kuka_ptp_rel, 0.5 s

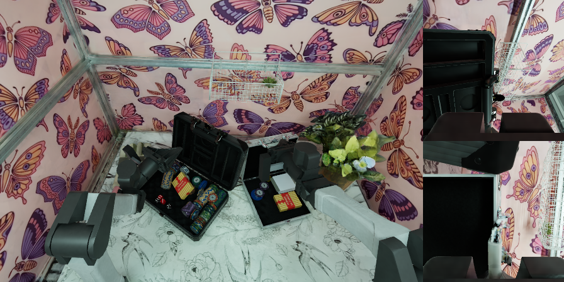R joints 17 90 60 13 -1 -90, 485 -192 242, 91 31 -28, 26 9 96, 13. L joints 0 100 40 71 33 -97, 430 178 237, 83 -54 17, -13 10 99, 0. Camera -82 47 822, 69 3 -72, 5 -100 2

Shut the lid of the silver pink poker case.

R: PTP_REL {A1 -0.99, A2 -0.04, A3 -0.08, A4 0.06, A5 -0.73, A6 -0.21}
R: GRIP(0.0)
L: PTP_REL {A1 0.08, A2 -0.35, A3 -0.09, A4 -0.15, A5 0.15, A6 -0.01}
